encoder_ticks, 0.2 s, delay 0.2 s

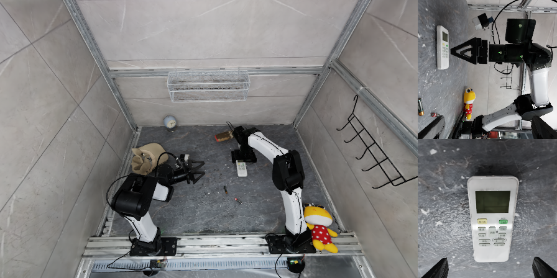R joints 23 128 108 -71 0 23, 396 -135 68, -2 -1 -100, 0 -100 1, 85. L joints -12 101 25 76 58 -90, 311 91 159, 33 -94 -2, 3 -1 100, 91. Camera -105 55 907, 63 0 -78, -1 -100 -1
2310,3509,3278,1240,2048,2309,85,1912,3202,2327,2910,2714,1020,91

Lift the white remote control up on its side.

2307,3516,3244,1281,2048,2310,84,1912,3202,2327,2909,2714,1021,92
